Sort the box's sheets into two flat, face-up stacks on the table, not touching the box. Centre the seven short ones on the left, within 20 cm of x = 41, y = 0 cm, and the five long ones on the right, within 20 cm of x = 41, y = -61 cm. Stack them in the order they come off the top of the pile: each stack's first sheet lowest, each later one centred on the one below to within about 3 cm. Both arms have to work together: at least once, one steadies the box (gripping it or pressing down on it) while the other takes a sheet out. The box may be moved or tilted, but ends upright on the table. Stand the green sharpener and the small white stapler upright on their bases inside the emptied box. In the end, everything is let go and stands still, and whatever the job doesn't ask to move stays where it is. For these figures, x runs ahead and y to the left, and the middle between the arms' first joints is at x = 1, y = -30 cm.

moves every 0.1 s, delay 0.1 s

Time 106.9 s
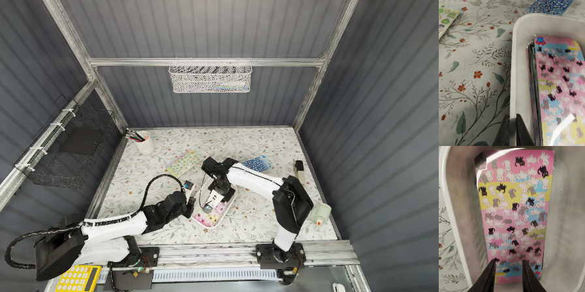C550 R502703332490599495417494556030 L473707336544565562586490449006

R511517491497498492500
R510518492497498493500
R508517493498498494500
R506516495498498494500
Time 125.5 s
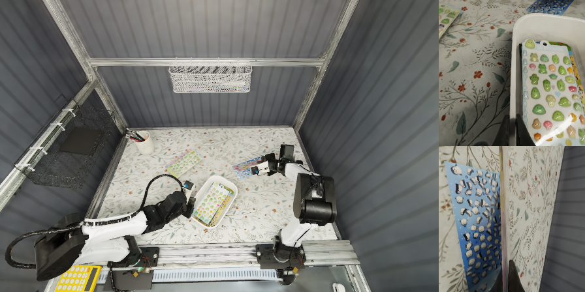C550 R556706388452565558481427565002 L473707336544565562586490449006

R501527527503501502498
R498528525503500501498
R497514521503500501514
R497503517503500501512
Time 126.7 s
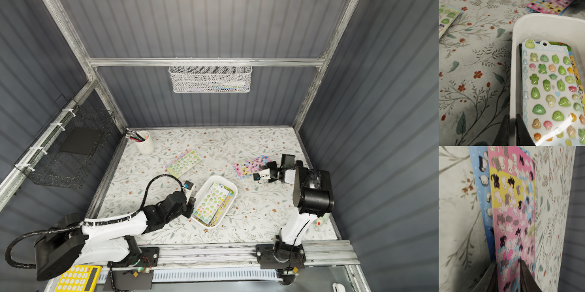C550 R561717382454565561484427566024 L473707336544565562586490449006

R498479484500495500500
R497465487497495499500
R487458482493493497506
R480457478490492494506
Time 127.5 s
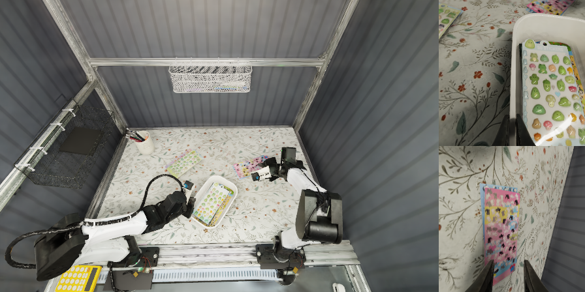C550 R549699370454575548467436569033 L473707336544565562586490449006

R470494466487491487500
R473492470489492487500
R474492470489493487506
R473492469488493487506
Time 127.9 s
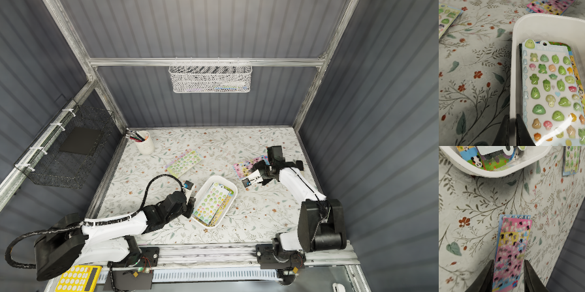C550 R539697362458583537454445570036 L473707336544565562586490449006

R473491468488493487500
R473492467488493486500
R473495467488494486500
R474498467488494486500
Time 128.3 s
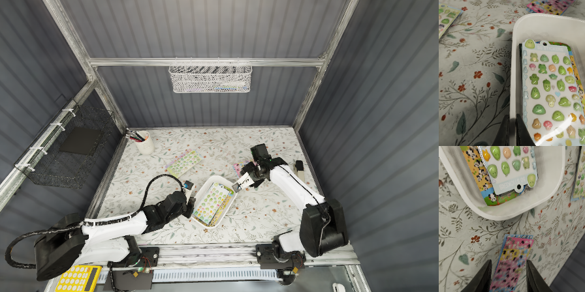C550 R526693353466590525439458567038 L473707336544565562586490449006

R475505468488494486506
R476511468488494485506
R477514469488495485500
R476513470489494485500
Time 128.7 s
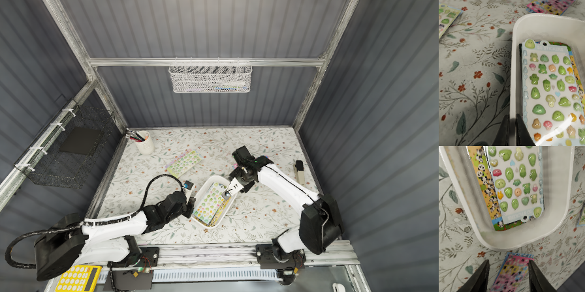C550 R516695344475596514429471564044 L473707336544565562586490449006

R475513471490494485500
R474513471490494486500
R477519472492495486500
R482523476495496487500
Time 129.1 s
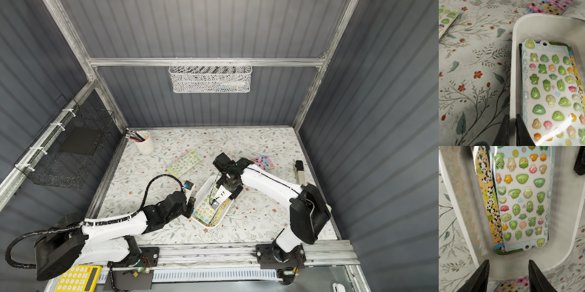C550 R505699335484599506421483559044 L473707336544565562586490449006

R489522482497497489500
R495522490500499492500
R499522496502501494500
R502523497503501495500
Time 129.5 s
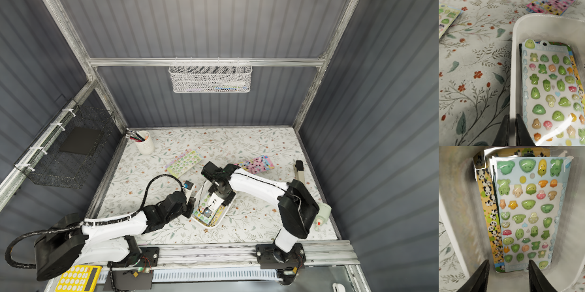C550 R502705332489599508420487558044 L473707336544565562586490449006

R502523497503500495500
R501520497502499496500
R501514498501499496500
R501513498500499496500
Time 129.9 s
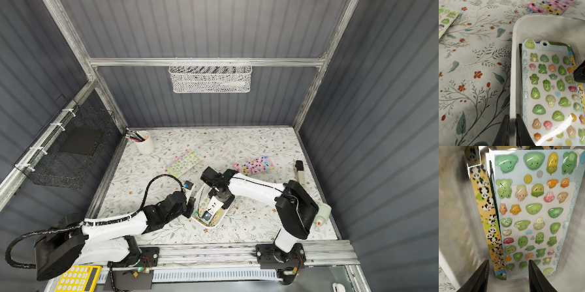C550 R502708333490599511420485558044 L473707336544565562586490449006

R501513497499499496500
R502515496498499496500
R502516496497499496500
R502515496497499495500
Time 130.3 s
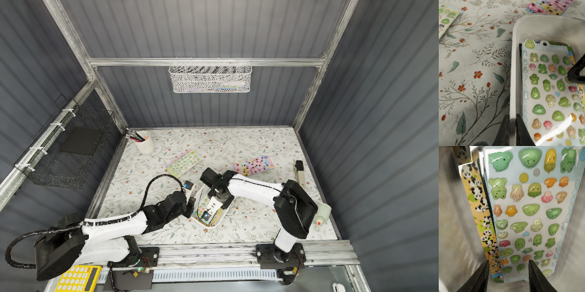C550 R501710333489599512420484558044 L473707336544565562586490449006

R502515496497498495500
R503512495497498496500
R503510495498498496500
R504509494498498496500
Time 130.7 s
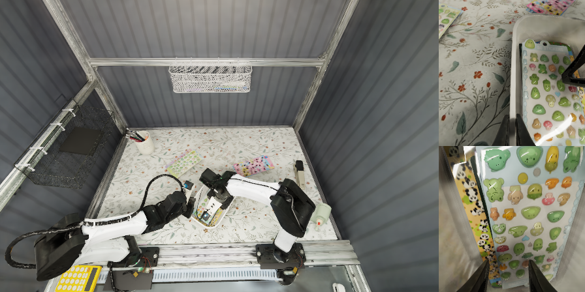C550 R501711334489599512420484559044 L473707336544565562586490449006

R504508494497498496500
R505508494497498495500
R505507494497498495500
R505507494497498496500
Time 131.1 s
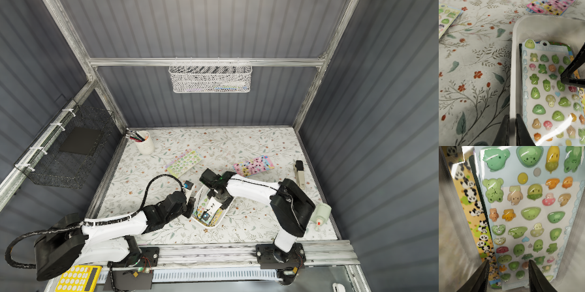C550 R501713333491599511420486558044 L473707336544565562586490449006

R504504495498498497500
R503502497
R502501498
R501501499
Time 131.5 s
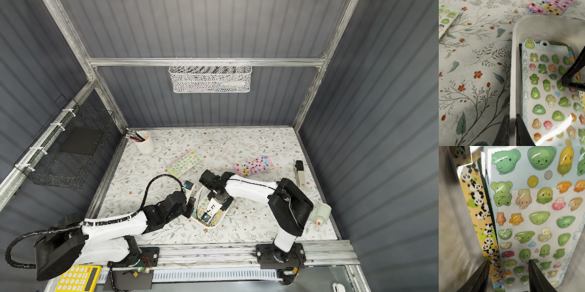C550 R502713332492599510420488558044 L473707336544565562586490449006

hold
hold
hold
hold
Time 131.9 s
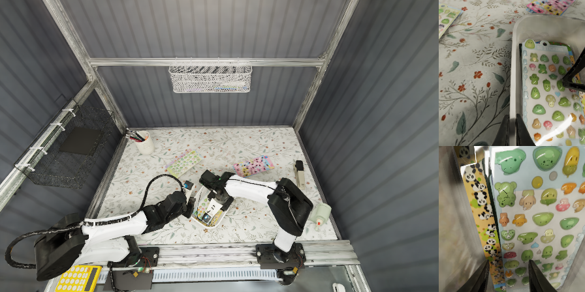C550 R502713332493599510419488558044 L473707336544565562586490449006

R498500502500502500500
R497500503500503500500
R495499505500506501500
R493497507500509502500
R490495509500512502500
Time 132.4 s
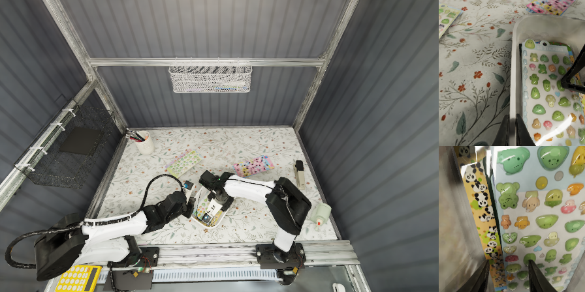C550 R502714332494599509420490559044 L473707336544565562586490449006

R489495511500514503500
R489496511500512502500
R490496510501508502500
R489496510501506502500
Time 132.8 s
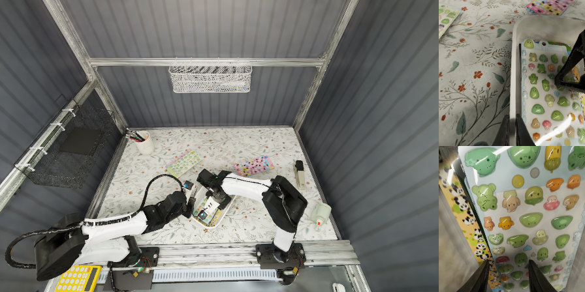C550 R500714334494599509425490566044 L473707336544565562586490449006

R491496508501504502500
R490495508502504503500
R489495509503504504500
R489495509503503504500
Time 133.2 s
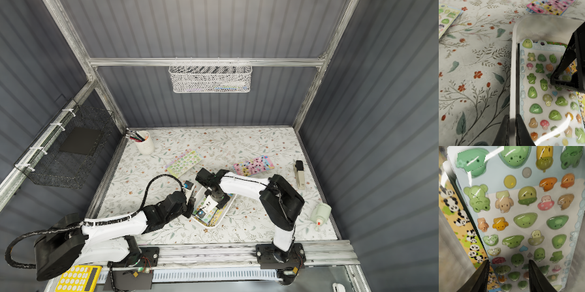C550 R499715335495599508426490567044 L473707336544565562586490449006

R489495509503503504500
R490495508502503504500
R490495508502503504500
R490495508503503504500
R490494508503503504500
R491495507502502504500
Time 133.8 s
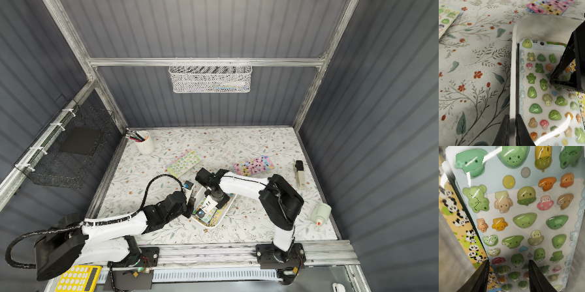C550 R498714335495599509427490568044 L472707336544565562586490449006

R492495507502502504500
R494497505502501503500
R496498503
R496498503
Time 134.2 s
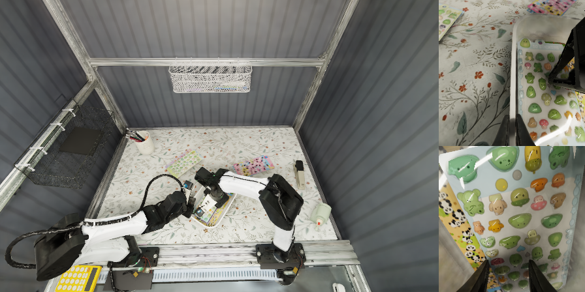C550 R498714336494599510428489568044 L472707336544565562586491450006

R496498503
R496498503
R496498503
R496498503
R496498503
R496498502
R496499502
R496498502
R497498502
R497499502
R497499502
R497499501
R497499501
R497499501
R497499501
R498499501
R498499501
R498499501
R498499501
R498499501
R498499501
R498499500
R498496500499500504500
R497494500499499506500
R498491500495498509500
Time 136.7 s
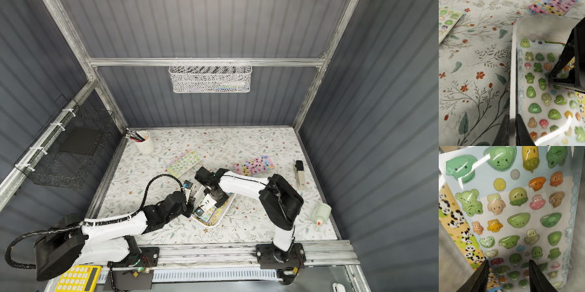C550 R497714337492599509429488569044 L472707336543565563586491450006

R497489498493496512500
R496488498490495515494
R497488497488494516494 L501500498
R496488496490492518493 L502500498
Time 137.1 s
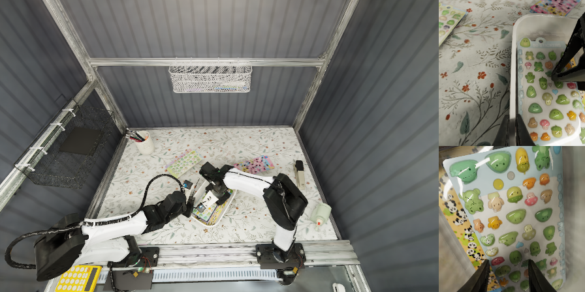C550 R497711337480598500430486570040 L471707337542564564587491452006

R495487495493490520500 L503500496
R494484495500487523494 L503501496
R492482496506485524495 L503501496
R492483497512485523494 L503501497
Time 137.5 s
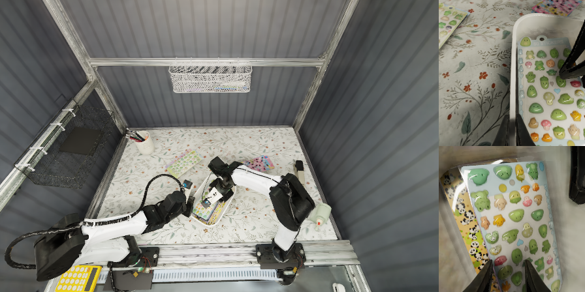C550 R497708337462592495430474566034 L471707337542564564587491452006

R491484500516486522500 L503501497
R491488504519488520494 L503501497
R490491508521490519500 L503500497
R489496512521494518494 L503500497
